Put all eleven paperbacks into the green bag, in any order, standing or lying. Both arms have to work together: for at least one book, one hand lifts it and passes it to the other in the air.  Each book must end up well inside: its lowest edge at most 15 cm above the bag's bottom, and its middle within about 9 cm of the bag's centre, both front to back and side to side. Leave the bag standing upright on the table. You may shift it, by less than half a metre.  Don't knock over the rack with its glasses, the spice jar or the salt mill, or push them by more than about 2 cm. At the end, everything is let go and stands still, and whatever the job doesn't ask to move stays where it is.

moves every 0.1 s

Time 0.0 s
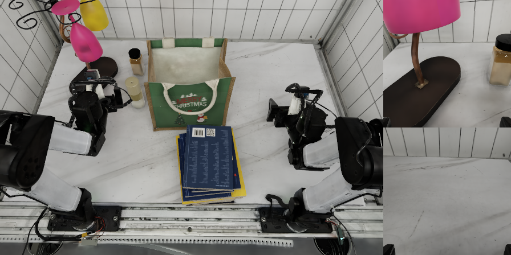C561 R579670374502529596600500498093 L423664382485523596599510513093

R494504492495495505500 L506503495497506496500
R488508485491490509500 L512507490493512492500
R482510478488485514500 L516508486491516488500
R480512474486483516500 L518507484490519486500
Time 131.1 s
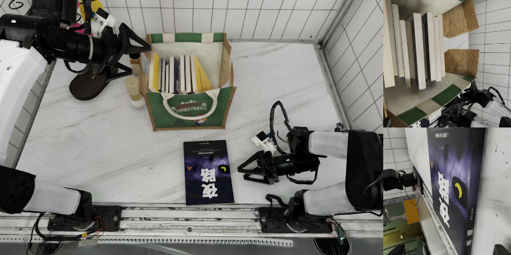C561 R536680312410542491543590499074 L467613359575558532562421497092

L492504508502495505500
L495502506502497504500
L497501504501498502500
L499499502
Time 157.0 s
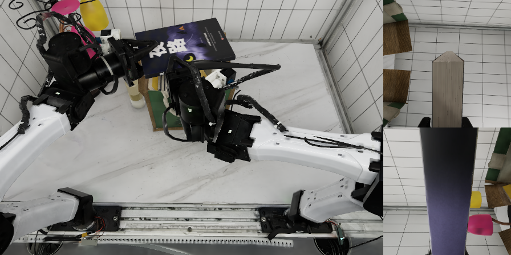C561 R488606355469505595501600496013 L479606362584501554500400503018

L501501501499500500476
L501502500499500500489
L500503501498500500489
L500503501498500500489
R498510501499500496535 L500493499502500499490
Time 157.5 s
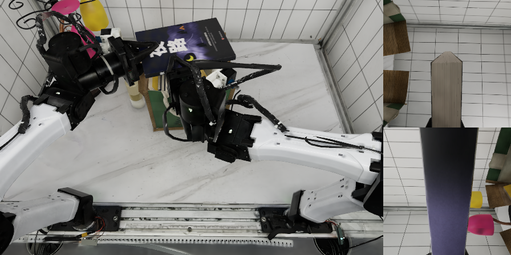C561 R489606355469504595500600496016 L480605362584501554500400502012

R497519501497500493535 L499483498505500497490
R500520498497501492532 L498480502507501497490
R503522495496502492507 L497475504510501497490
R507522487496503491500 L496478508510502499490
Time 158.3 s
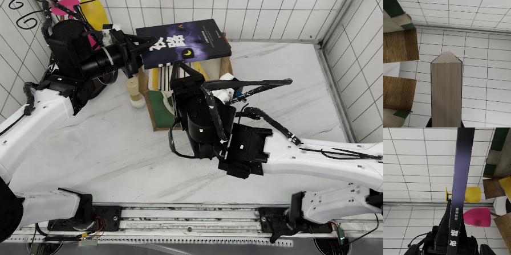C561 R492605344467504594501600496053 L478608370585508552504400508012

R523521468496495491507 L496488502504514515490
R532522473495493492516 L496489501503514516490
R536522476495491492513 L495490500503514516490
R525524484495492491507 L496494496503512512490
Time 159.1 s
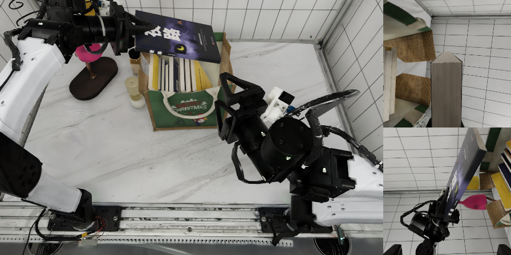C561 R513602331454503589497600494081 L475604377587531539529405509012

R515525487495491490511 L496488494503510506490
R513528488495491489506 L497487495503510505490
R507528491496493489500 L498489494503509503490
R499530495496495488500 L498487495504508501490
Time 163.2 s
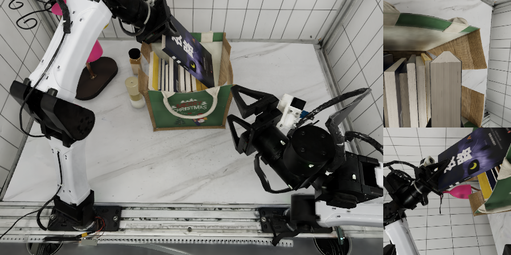C561 R519608326445511583505599490091 L489616383558575531579439501012

L516554507495496521490
L515553506495496519490
L515551506496496518490
L513548505496495517490
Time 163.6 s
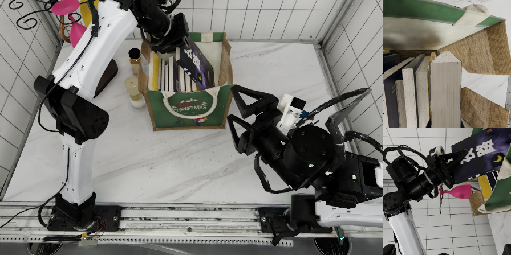C561 R519608326445511583505599490091 L495627384548583529586450501012

L513547505496495516490
L511544506497495514490
L509542505497496514490
L507540504498496513490
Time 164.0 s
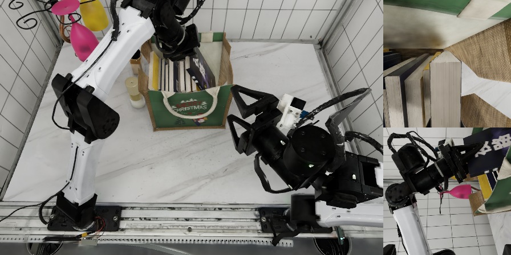C561 R519608326445511583505599490091 L500635384541587527590457501012

L507539504498496513490
L507540503497496512490
L507542503497496513490
L506540503497496512490
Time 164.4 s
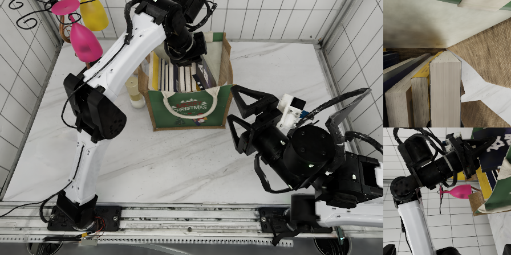C561 R519608326445511583505599490091 L504641384537589526592462501012

L505535502498496511490
L500529501498497510490
L496527501497497510490
L494529500496497510509
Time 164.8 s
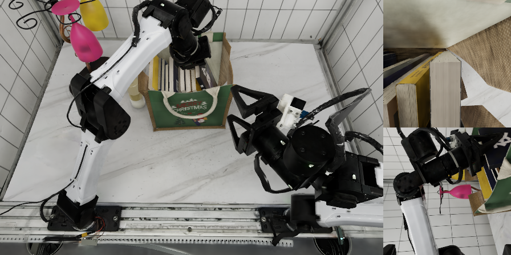C561 R519608326445511583505599490091 L506644384535590526593463501012

L493531499495497511500
L490528497495497510522
L488527496494497510522
L482517494493498506514
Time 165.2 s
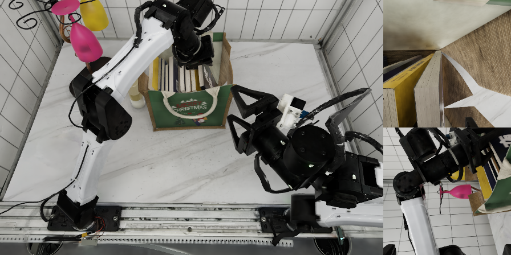C561 R519608326445511583505599490091 L509643384538588527592460499032

L472508491490498504500
L466497491491498501500
L461487491492497500500
L457477490495498498500
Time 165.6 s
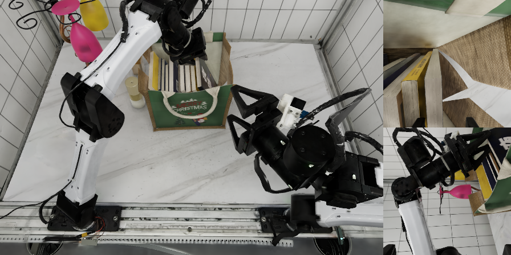C561 R519608326445511583505599490091 L505638385545586524588453501033

L458473489496499496500
L457471487498500493500
L457470486499500490500
L459479481500500491517
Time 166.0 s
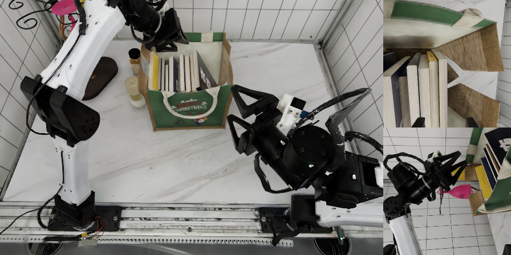C561 R519608326445511583505599490091 L490621383557577529580440501037

L463485479501500491517
L472494479501500494509
L476502477500500495521
L476508475499500495521
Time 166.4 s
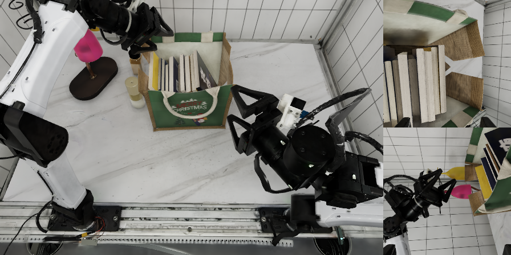C561 R519608326445511583505599490091 L479613376565568533573431498064

L474513472498499496512
L480512480498499498500
L484510484499499498523
L486513487498499499523
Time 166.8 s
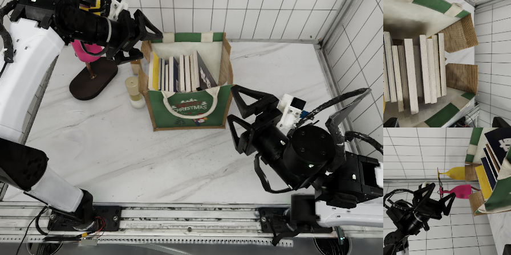C561 R519608326445511583505599490091 L473610368570562536567426496085

L484519486496499500513
L485518488495499500500
L488517490496499501500
L491518491495499501500
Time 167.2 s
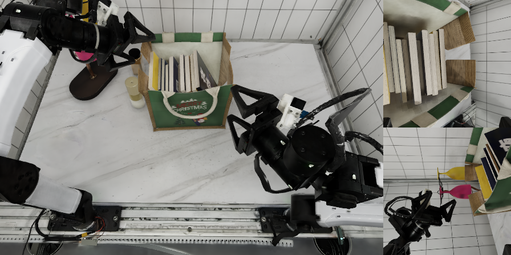C561 R519608326445511583505599490091 L469609364572558537564424495092

L492520492495499502500
L491520493494499502500
L491520494494498502500
L490521494494498502500
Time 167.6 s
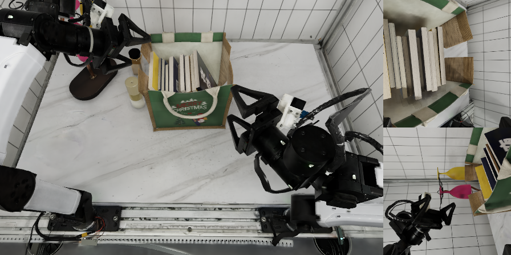C561 R519608326445511583505599490091 L467609362574556538563422494092

L493522495494498503500
L495521497494499503500
L497521500493499503500
L497523501493499504500
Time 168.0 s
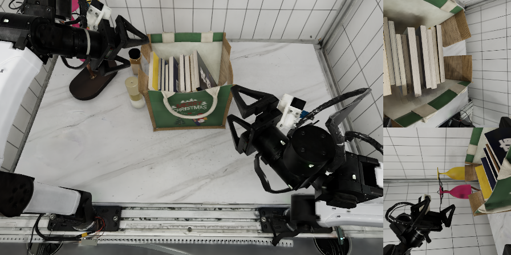C561 R519608326445511583505599490091 L466608361574555538561421493092

L496523501493498504500
L496523501493498504500
L496521501493498504500
L496516502495498504500
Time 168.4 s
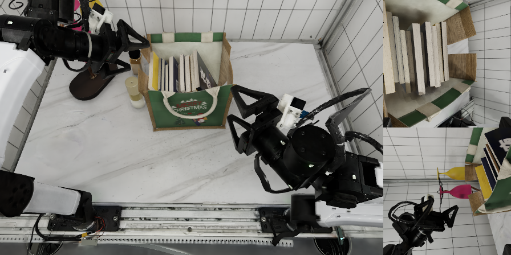C561 R519608326445511583505599490091 L466611361574557536562422495092

L497512502496498503500
L497510502496498502500
L499507501497499501500
L499503500
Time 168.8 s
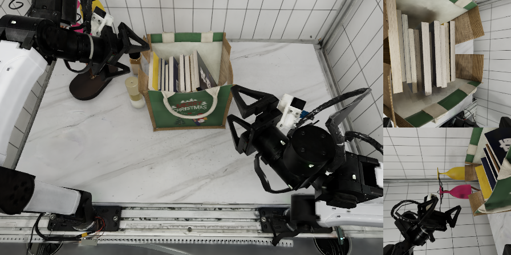C561 R519608326445511583505599490091 L465614361572560536564423499092

hold
hold
hold
hold
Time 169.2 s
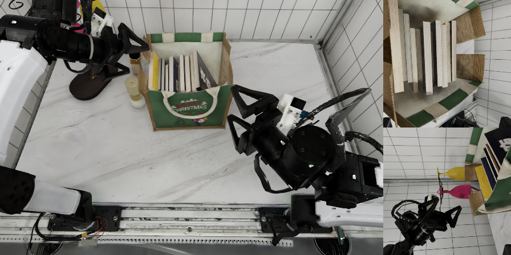C561 R519608326445511583505599490091 L465614361572560535564424499092

hold
hold
hold
hold
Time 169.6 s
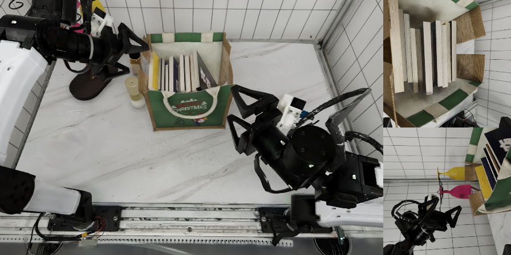C561 R519608326445511583505599490091 L465614361572560535564424499092

hold
hold
hold
hold
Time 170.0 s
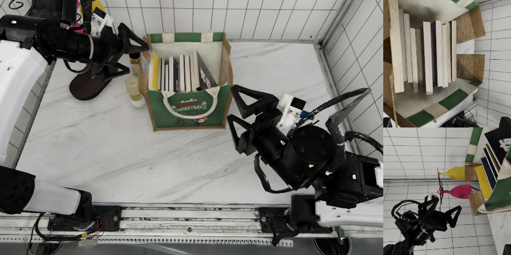C561 R519608326445511583505599490091 L465614361572560536564424499092

hold
hold
hold
hold
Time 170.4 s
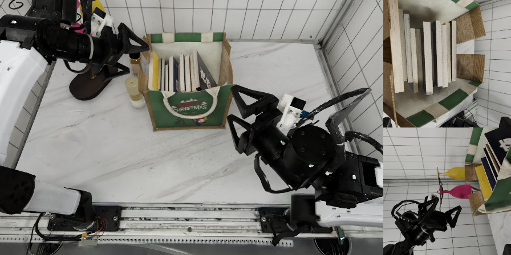C561 R519608326445511583505599490091 L465614361572560536564424499092

done
